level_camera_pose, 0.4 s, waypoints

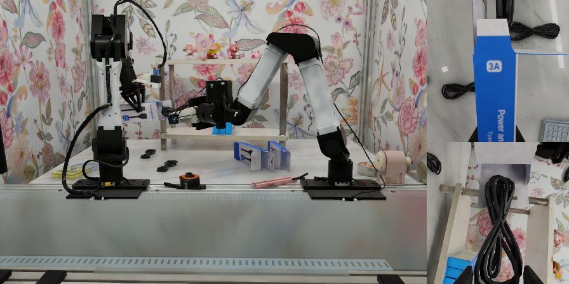R -74 148 1341, -48 3 88, -13 -99 -4, 45. L -253 147 1404, 32 95 -2, -25 6 -97, 21. Camera 333, 0 19 98, 100 1 0
R482537585452503588487401496045 L437537601532595498475506403021

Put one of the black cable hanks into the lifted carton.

R482536585451502587489401496034 L438536601532595497467508406020
